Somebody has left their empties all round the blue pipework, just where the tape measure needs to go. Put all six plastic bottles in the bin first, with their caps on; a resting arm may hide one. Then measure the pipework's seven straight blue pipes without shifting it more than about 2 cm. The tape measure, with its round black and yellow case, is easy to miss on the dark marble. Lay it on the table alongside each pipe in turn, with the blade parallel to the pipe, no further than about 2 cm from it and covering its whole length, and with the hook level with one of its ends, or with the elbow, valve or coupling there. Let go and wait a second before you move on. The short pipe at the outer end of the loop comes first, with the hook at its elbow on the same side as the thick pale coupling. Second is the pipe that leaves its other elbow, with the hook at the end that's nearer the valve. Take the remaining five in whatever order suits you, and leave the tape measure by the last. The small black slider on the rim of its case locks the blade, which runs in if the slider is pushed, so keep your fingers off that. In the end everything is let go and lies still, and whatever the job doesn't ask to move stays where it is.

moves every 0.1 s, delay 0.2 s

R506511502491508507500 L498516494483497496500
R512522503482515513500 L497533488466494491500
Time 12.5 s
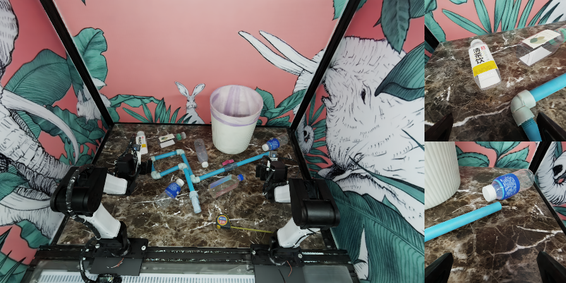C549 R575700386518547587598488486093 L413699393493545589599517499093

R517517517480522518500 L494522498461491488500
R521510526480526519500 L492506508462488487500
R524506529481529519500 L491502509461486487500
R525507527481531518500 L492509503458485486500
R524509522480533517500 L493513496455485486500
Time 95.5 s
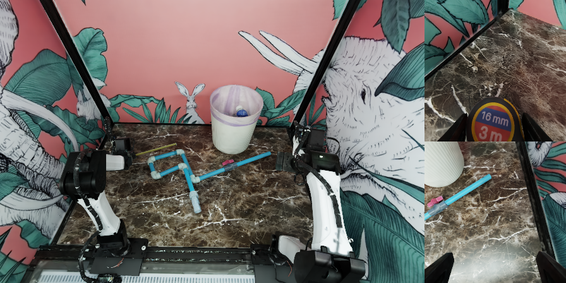C549 R578654356510583555598500482092 L385707401452563561579501561059

L503515493
L503510494
L502508493
L502508492
L502509492
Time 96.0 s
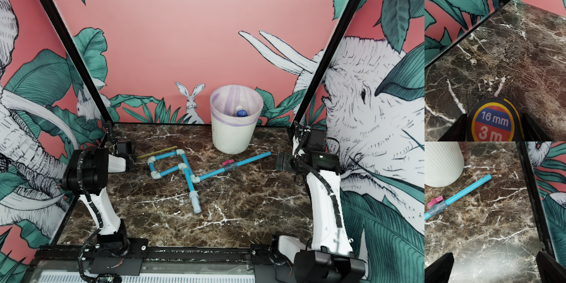C549 R578654356510583555598500482092 L385709401453563561579501561059

L503509492
L503508493
L502504497
hold
hold
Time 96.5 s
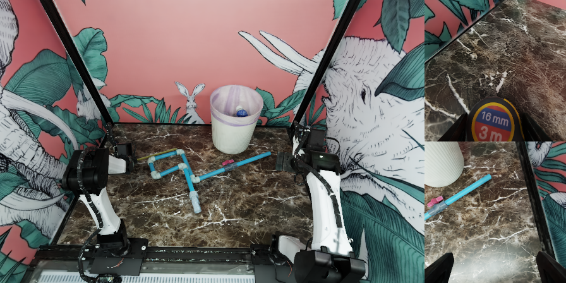C549 R578654356510583555598500482092 L386711399454565561580501560059

hold
hold
hold
L500500500500500500526
L500500500500500500526
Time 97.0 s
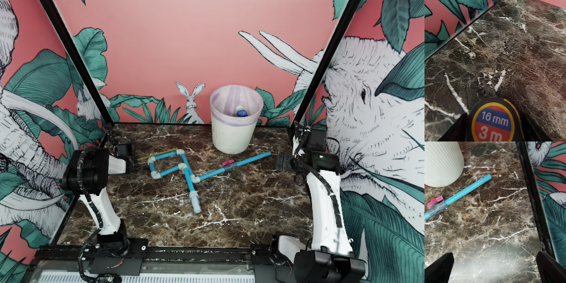C549 R578654356510583555598500482092 L386711399454565561580500560059

L500500499500500500519
L500502498
L500502497
L500502497
L500502497
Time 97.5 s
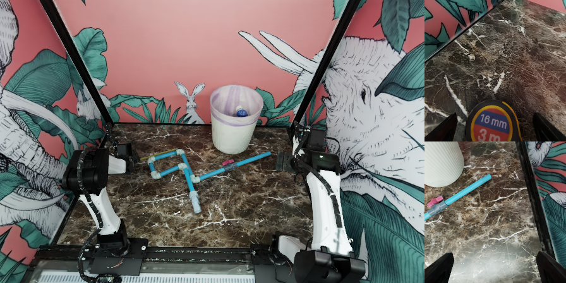C549 R578654356510583555598500482092 L386711400454564562580500560084

L500502497
L500502497
L500502498
L500502498
L500501498
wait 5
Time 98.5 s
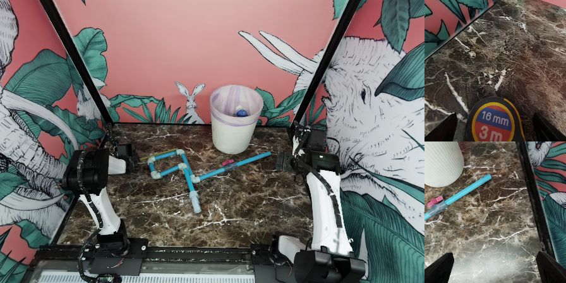C549 R578654356510583555598500482092 L386711399454565561580500560084

L500499501501500500461
L500499501501500500461
L500499501501500500478
L500499501500500500486
L500499501500500500486
L500499501501500500486
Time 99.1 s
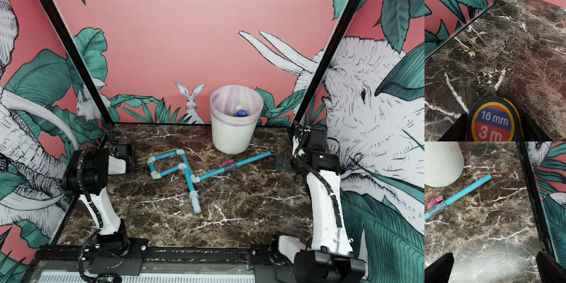C549 R578654356510583555598500482092 L387711399455565561580500559059

L501493495494501499490
L503487490488503498490
L508460504491508497490
L513434523497514497490
L530430539500524497490
L545440544500532497490
L559466540495539498490
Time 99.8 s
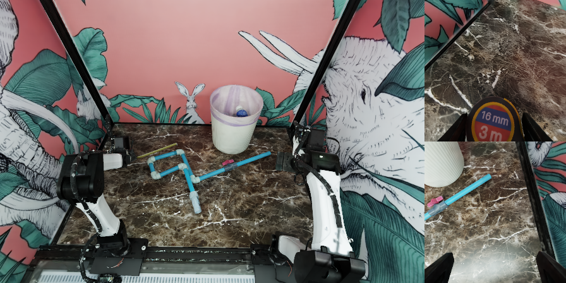C549 R578654356510583555598500482092 L389696403463570561586500552059

L569484535492543498490
L572493535493544499490
L571496536495544499490
L572496536497544498490
L572492538499544498490
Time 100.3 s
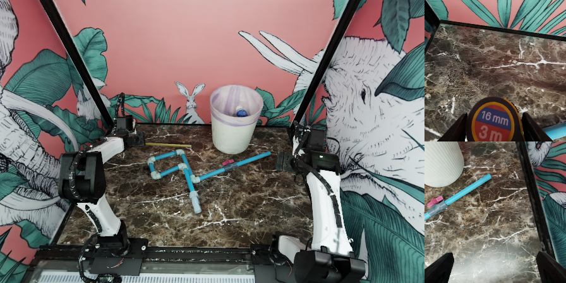C549 R578654356510583555598500482092 L411687416496574567600499507059

L573490538502544497490
L575490536503545496490
L575493534505545495490
L576494533506544494490
L573498540511541494490
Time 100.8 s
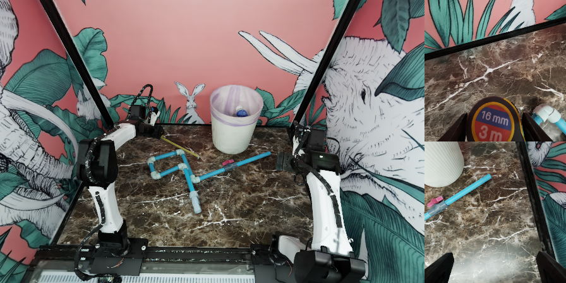C549 R578654356510583555598500482092 L439685432534573559589496454059

L570499546515538495490
L555517536512529496490
L541533523508522497490
L525539505503514497490
L516533502502510497490
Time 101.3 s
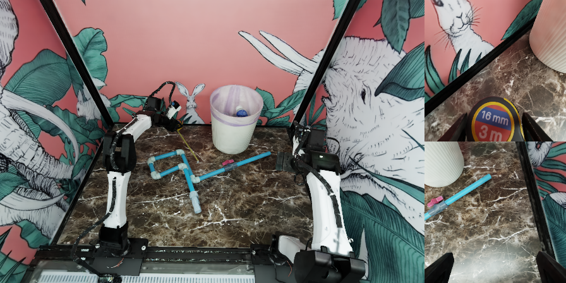C549 R578654356510583555598500482092 L457691445555567550569498427059

L512514503504507497490
L512503504505506496490
L511500504505505496490
L511501502503505496490
L510502501503505497490
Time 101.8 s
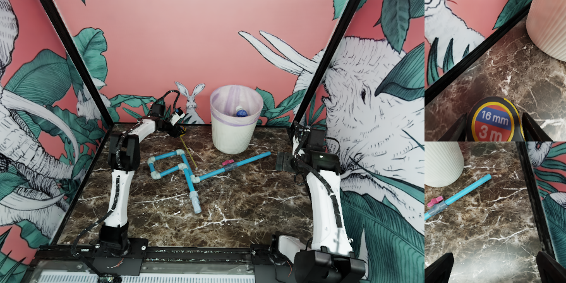C549 R578654356510583555598500482092 L459699445557567547566498424059

L510500501503505497490
L509501501502504497490
L507503500501503498490
L505503500
L503501500
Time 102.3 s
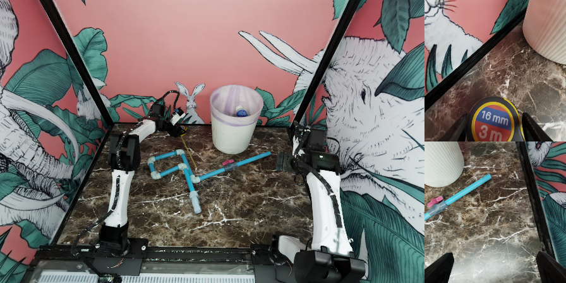C549 R578654356510583555598500482092 L461699445560565547563498422059

hold
L500497501
L499497501
L499497501
L499497501
L499498501
L499498501
L499498501
L499498501
L500505501504499501490
L500512502507499503490
L499523498505499503490
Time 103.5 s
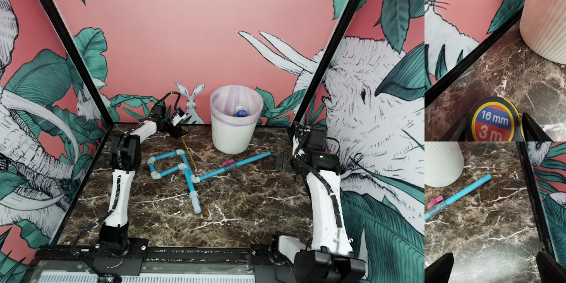C549 R578654356510583555598500482092 L462701445561564547562498421059

L498526497503499503490
L497519499502499502490
L496517500501498502490
L496515500
L496515498499498502490
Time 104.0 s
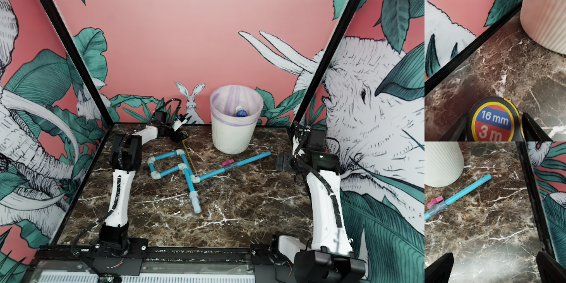C549 R578654356510583555598500482092 L462707444561563548561501421059

L496515498498498503490
L496515497498498503490
L496514497498498503490
L496514497498498502490
L497512497498499502490
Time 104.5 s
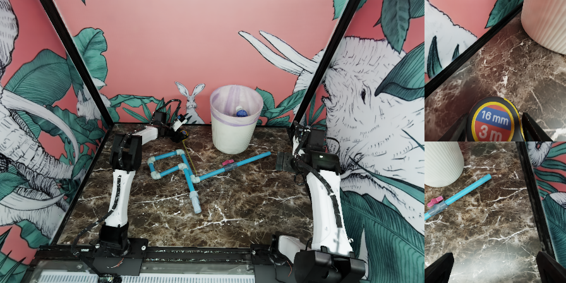C549 R578654356510583555598500482092 L462708444561563549562502421059

L498509499
L499504500
hold
hold
hold
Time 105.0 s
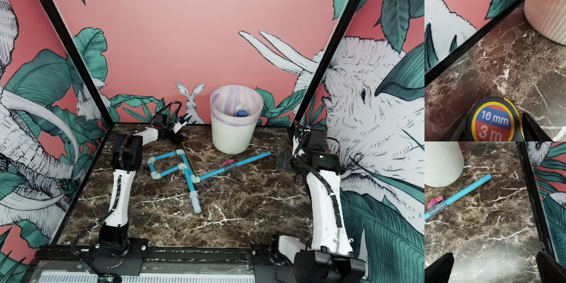C549 R578654356510583555598500482092 L461711444559564548562501422059

L500499500500500500526
L500499500500500500526
L500499500500500500519
hold
hold
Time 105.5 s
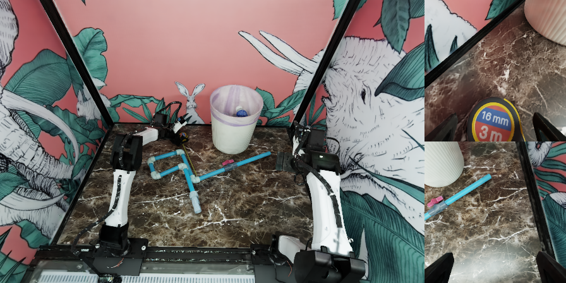C549 R578654356510583555598500482092 L461711444559564549562502422084

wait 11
L501501499500500500480
L501502498500500500480
L501502498500500500469
L501502498500500500480
L501502498500500500486
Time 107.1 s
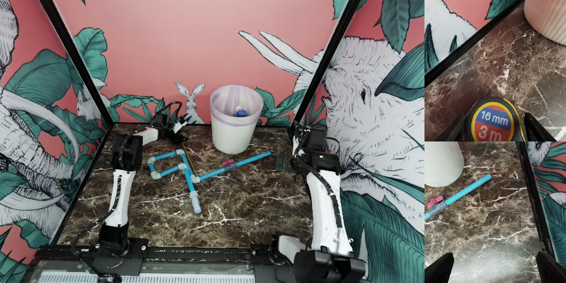C549 R578654356510583555598500482092 L461711444559564549562502422059

L501502498500500500486
L501502498500500500486
L500493493494499501490
L499485488488498502490
L496452501493493502490
L494419516499488502490
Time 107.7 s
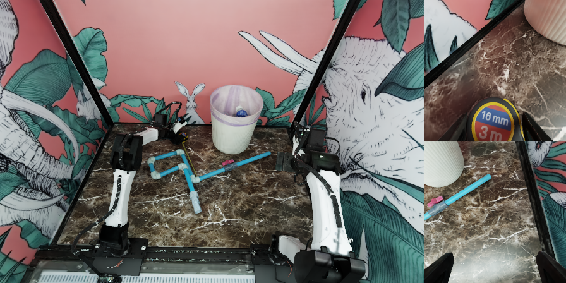C549 R578654356510583555598500482092 L461711443559565548562501422059

L482409500501479502490
L470405481502472502490
L455426453498466502490
L448447444497462502490
L444469442497460503490
